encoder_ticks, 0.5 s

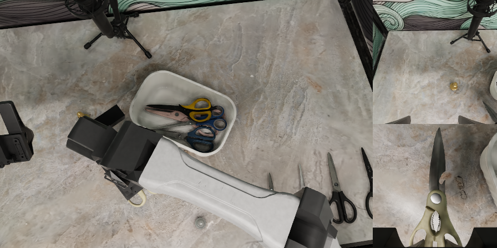R joints 56 132 126 -72 0 24, 239 89 97, 12 19 -98, 54 -84 -9, 30. L joints -1 72 70 -40 -1 0, 336 302 215, 74 1 -67, 0 -100 -1, 74. Camera 139 6 735, 33 -5 -94, -14 -99 0
2689,3545,3486,1227,2045,2325,30,2041,2865,2847,1589,2039,2048,74

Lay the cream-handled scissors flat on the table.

2787,3557,3465,1285,2079,2618,0,2041,2865,2847,1589,2039,2048,74
